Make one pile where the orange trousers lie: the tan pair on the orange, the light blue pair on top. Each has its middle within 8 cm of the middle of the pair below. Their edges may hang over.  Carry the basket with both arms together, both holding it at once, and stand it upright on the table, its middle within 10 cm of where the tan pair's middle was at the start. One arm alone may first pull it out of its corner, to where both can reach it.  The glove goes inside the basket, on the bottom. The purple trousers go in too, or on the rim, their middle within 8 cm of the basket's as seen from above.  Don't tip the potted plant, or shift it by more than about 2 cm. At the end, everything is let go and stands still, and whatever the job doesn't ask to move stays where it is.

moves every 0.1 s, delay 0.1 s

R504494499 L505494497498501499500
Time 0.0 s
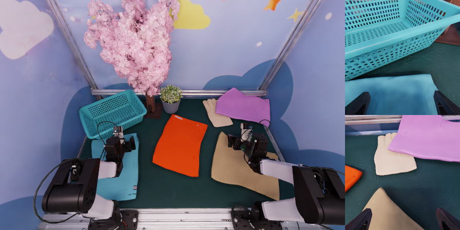C550 R597675357497549587600504502091 L438680355491547588599498511091

R509487498 L509488494497502499500
R518473497500500500486 L518474488494505498495
R524458497502499500486 L527461484492507497495
R530445497502498500478 L537453479488510495492
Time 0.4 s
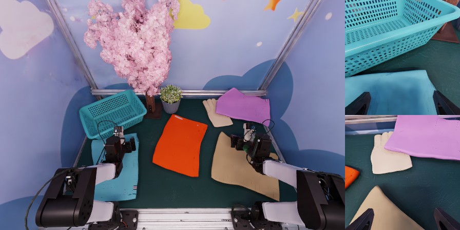C550 R601672355499550586600504499082 L440676352494550587600498508088

R531442494501496500486 L543454474483511494495
R528448491498495500482 L552470470477512494492
R523456490496493500489 L560484469473513494495
R515467490495493501487 L566502473471512495493
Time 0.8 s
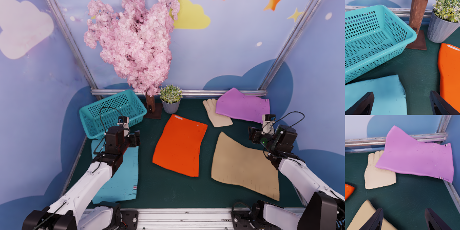C550 R615652355503545589600503495057 L455656349508555583600493495078

R511474490495493501493 L567509479473510496495
R504481491497493501494 L567514486475509496493
R500484493498494501500 L566511491478508496495
R496488496500495501500 L566505495481507495493
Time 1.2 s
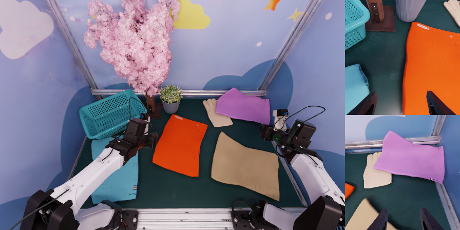C550 R621645353500550587600504498046 L482659344524575561597485480069

R495489498501496500500 L569500498483508494495
R496489500502496499500 L571500497483508494493
R498487501503497499500 L572500497482509494495
R498486501503497499500 L572501495482510494493
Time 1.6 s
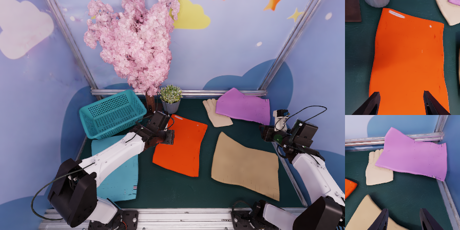C550 R620645352498551586600506499046 L503659345532582548594478474061

R498486501503497499500 L572501494482510494500
R499487501503498499500 L572502492481510494493
R499492501 L573503492481511495495
R499497500 L572505490480512495493
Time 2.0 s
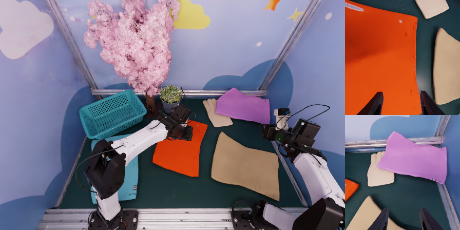C550 R620642352497549587600505501046 L530660347543585529588467467051

L570508488479512495495
L561517483481510497500
L554525480483508498500
L542536475487505501500
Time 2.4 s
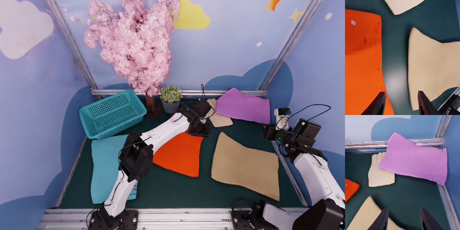C550 R620642352496549587600505502046 L551663348550585514583457463047

L537541475491503501500
L529539479494501501500
L526533486
L519524492
